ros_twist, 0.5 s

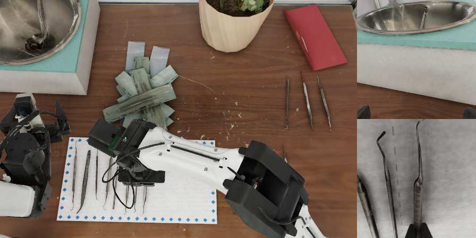R 199 67 20, -2 0 -100, -3 -100 0, 6. L 354 327 96, 95 22 -21, 20 -97 -10, 92. Camera -2 -1 850, 40 -1 -92, -1 -100 1

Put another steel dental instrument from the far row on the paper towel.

right_twist: {linear: {x: -0.001, y: 0.001, z: 0.000}, angular: {x: 0.00, y: 0.00, z: 0.00}}
right_gripper: {position: 0.000}
left_twist: {linear: {x: 0.000, y: 0.000, z: 0.000}, angular: {x: 0.00, y: 0.00, z: 0.00}}
left_gripper: {position: 0.092}
